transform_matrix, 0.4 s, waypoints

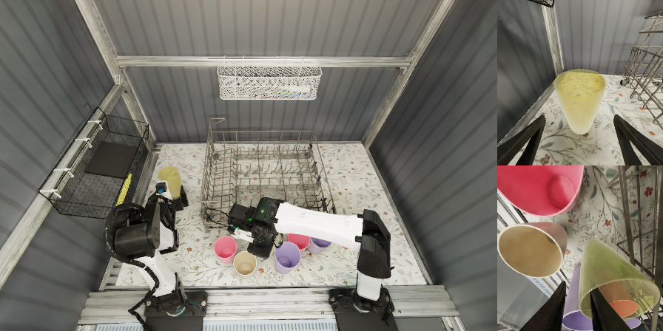R 140 21 130, 0 -1 -100, 92 -40 0, 33. L 389 383 109, 98 17 -14, 17 -99 -1, 94. Camera -118 68 884, 63 -1 -77, -2 -100 0
right matrix: 0.396 0.918 0.000 0.140 0.918 -0.396 -0.010 0.021 -0.009 0.004 -1.000 0.130; gripper: 0.033
left matrix: 0.136 0.168 0.976 0.389 0.017 -0.986 0.167 0.383 0.991 -0.006 -0.137 0.109; gripper: 0.094

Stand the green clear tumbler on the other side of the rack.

right matrix: 0.396 0.918 0.000 0.140 0.918 -0.396 -0.010 0.021 -0.009 0.004 -1.000 0.129; gripper: 0.000
left matrix: 0.182 0.120 0.976 0.383 -0.024 -0.992 0.126 0.376 0.983 -0.046 -0.177 0.116; gripper: 0.052
